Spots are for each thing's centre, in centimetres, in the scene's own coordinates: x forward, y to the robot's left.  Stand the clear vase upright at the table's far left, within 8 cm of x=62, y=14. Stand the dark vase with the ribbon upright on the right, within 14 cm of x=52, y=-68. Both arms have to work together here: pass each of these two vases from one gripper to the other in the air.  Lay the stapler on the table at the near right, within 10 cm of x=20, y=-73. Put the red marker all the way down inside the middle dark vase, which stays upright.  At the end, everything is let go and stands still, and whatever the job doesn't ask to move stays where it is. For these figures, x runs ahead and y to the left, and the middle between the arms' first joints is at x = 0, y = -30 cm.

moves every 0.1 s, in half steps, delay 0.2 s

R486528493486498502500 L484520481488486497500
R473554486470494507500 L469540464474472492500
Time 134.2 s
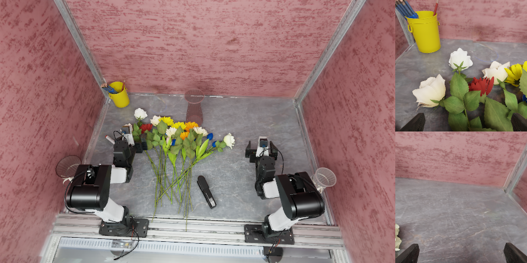C558 R570721374514518597598486489093 L421725386500530595600494501092

R435562475459486511500 L457532434469456490500
R401554469454478515500 L452514412470446488500
R375540464452472516500 L451496393474440488500
R372538459447474514500 L444494383475436490500
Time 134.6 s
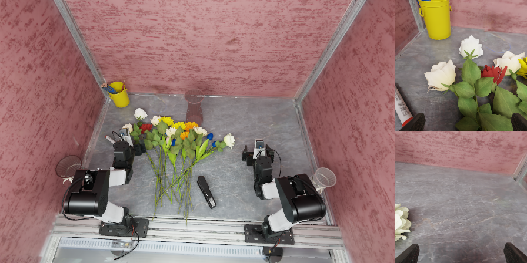C558 R561728370505533594599488499093 L417727379488539591598492516092

R379540447439478511500 L438502370475434494500
R388540436433480508500 L434508361475434499500
R402534425429486505500 L430506356479434503500
R413530415428490501500 L425500352481434507500
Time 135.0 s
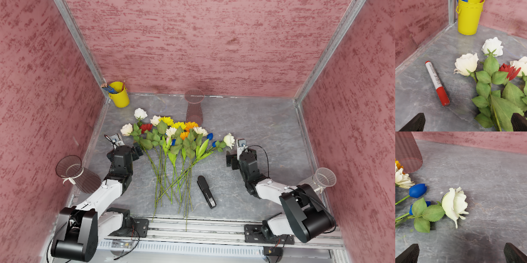C558 R538730365486554583598497518093 L412719364467544584590487542092

R424522401426496498500 L419486353486436513500
R432516390423500492500 L415470354492438520500
R448510367422500486500 L411450363500440524500
R466508345421498478500 L408440371505442529500
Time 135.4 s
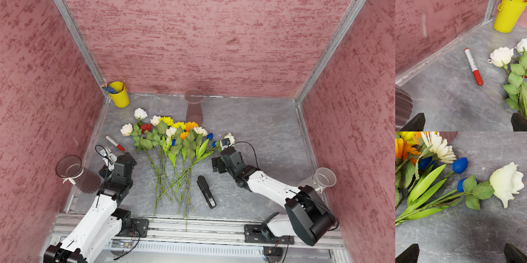C558 R521728354478576561596507526093 L404716345446545571576489564092

R484506331425492469500 L412448389501444530500
R492500329431486462500 L420454405499450529500
R499500350444482460500 L438464430496460524500
R506500369452482461500 L453468447501468520500
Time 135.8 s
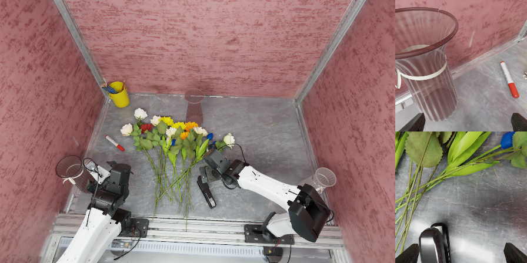C558 R510725333481593532594508532093 L393710330426537556559495580092

R513500405467488467500 L471472467502480513500
R515500433476492474500 L481476478502486510500
R518498463485498483500 L486478485503490507500
R518496478490500487500 L490478487503492507500
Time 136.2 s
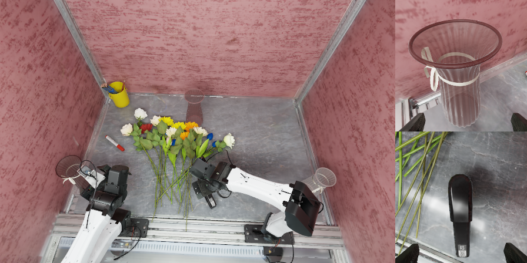C558 R507725317492599514591502541093 L389709325419534548550500586092

R515496489494502492500 L490478489503494507500
R511496490497500493500 L490480489503494505500
R510496493497500493500 L493482490504494505500
R510496493497500493500 L495488494
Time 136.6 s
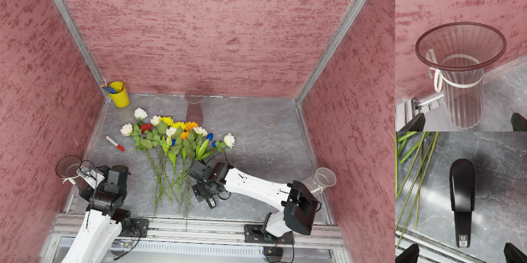C558 R508725316494599511591501541093 L388708324418532547549500587092

R508496494497500495500 L498496496
R505498496
R503498496
hold
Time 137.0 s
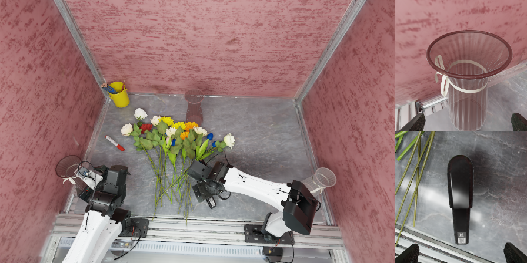C558 R509725315496599510591500541093 L387706323416530545547500588092

hold
hold
hold
R487510510503500505478 L502500513499506498500
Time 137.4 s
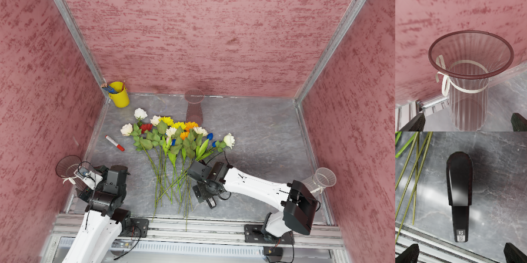C558 R509724315497600509591499541093 L387706323416530545546499589092

R476518520506498508478 L502500523499510498500
R473542528505498506488 L496502529501512497500
R475564532504498505500 L490508529501512497500
R489580523 L484518532502512499500
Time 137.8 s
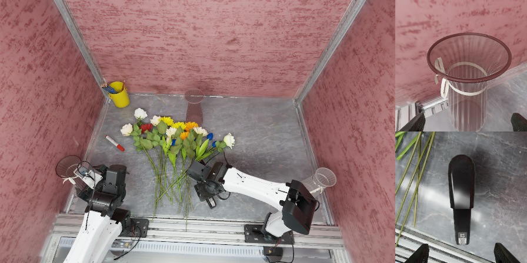C558 R506727316495599510591500541071 L386705324416529545546498589092

R499584516 L485520538500514500500
R502574510501500502500 L483518543502516499500
R502566510 L480512547504516500500
R503554507501500502500 L477512549505516502500
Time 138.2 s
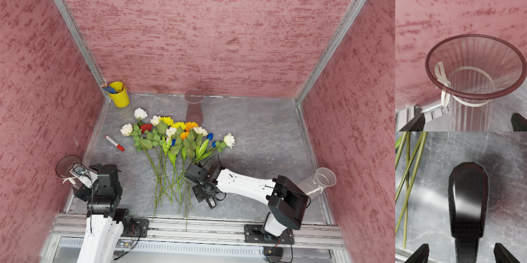C558 R506738317497600509591499542071 L381707326415530543545499589092

R507544506500500500500 L475514550505516502500
R504528505 L473520546503514501500
R504518505 L471524541501512502500
R506512504 L477522535501512502500
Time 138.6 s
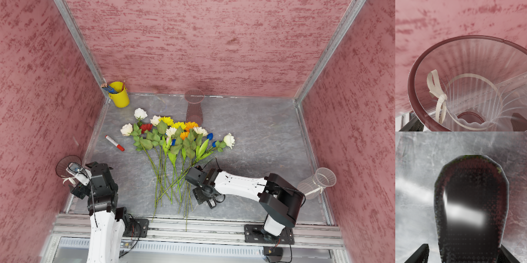C558 R506744317497600509591499542071 L375710328414530542543499590092

R510512502 L482520528500512500500
R510512502 L494506525505512502500
R510510502 L501502521505512502500
R505506502 L505502520505512502500
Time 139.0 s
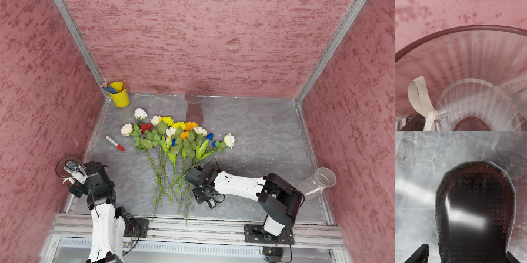C558 R507745318497600509591499541071 L371713331414532541543501590092

L505504515503510501500
L504506514503510501500
L506508513503508501500
L504506509502506499500
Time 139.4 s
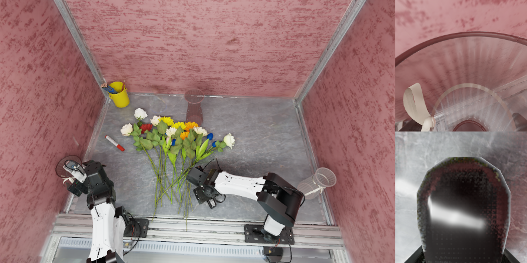C558 R507746318497599510591499542071 L371713332415531542545500589092

L502502508
L500498504
hold
hold
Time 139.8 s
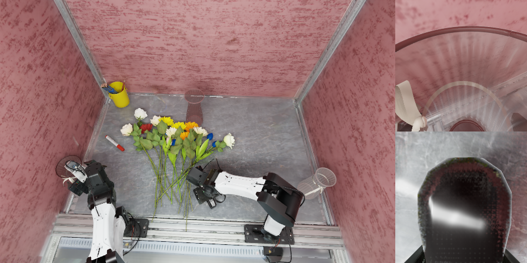C558 R507746318497599510591499542071 L372714333416531545547500588092

hold
hold
R500500500500500500460 L499500498500500500460
R500500500500500500460 L499500498500500500460
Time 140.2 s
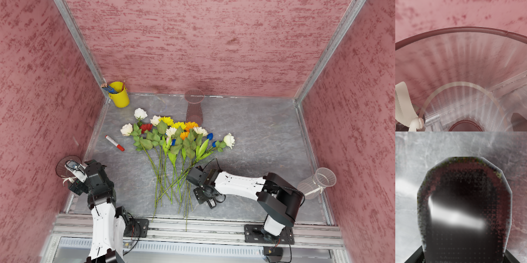C558 R507746318497599509591499542071 L372714333416531545547499588092

R500500500500500500460 L500500500501500502460
R500500500500500500467 L503500501500502500460
R500500500500500500468 L503500501500502500460
R500500500500500500468 L502500499500500500460
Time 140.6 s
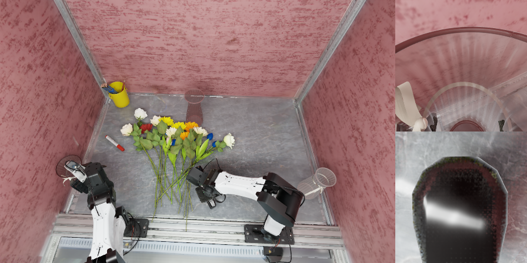C558 R507746318497599509591499542033 L372714333416531545547499588066

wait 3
L500506496496500500490
L502512495493500499490
R505500496499500498490 L503502492489500496490
R510500493497500495490 L504494489484500494490
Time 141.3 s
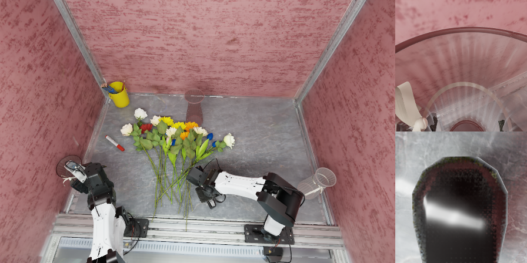C558 R507746318497599509591499542033 L372714333416531545547499588066

R517486490496500491490 L513452498484510494490
R524472484493500490490 L520412510487518495490
R527434487493500490490 L548368530497538499490
R526400490494500492490 L570328549512556503490
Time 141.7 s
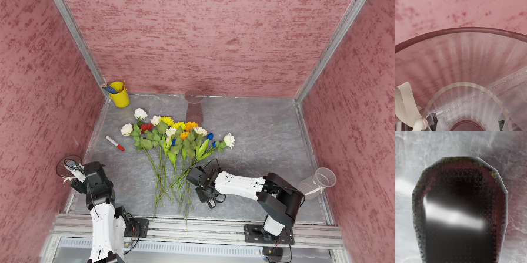C558 R509745317499600508591497542033 L375712332421542546553507585066

R542368504500508500490 L596322563527572505490
R555350518506514508490 L610336563529580506490
R593366524509526509490 L622370561526586503490
R621390522507534506490 L628386559523588502490
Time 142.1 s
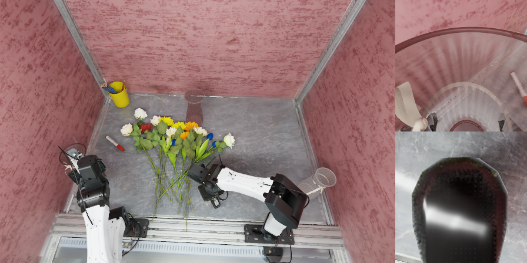C558 R515730319500600506593498536033 L389693339443541572579503561066

R641422517505544502490 L634392558524590504490
R650444513503548501490 L640386557530592503490
R655466510502556499490 L644380556535592503490
R651478510503560501490 L645376553538592502490
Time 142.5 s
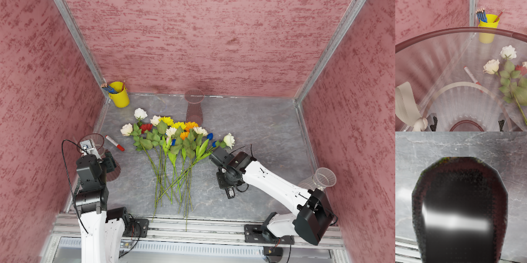C558 R534719324499600509599500513033 L405690344476545586596500527066

R645488511507564501490 L648374549539594499490
R639492514509566500490 L648372547541594498490
R638500516512568501490 L650368546545594496490
R639508522515568499490 L652366545548596495490
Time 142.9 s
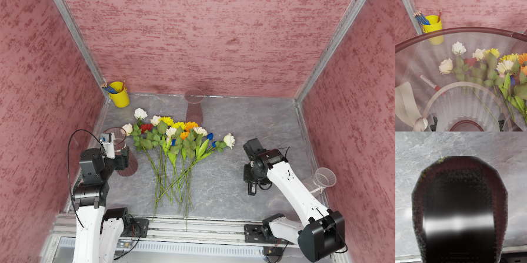C558 R559719327503600508596499473033 L424689349516548586599495484066

R635526518515564499490 L652366541549596492490
R629538520516560497490 L652368536551596491490
R597552523514542496490 L654376531549598488490
R569560525514528496490 L656382525549598486490
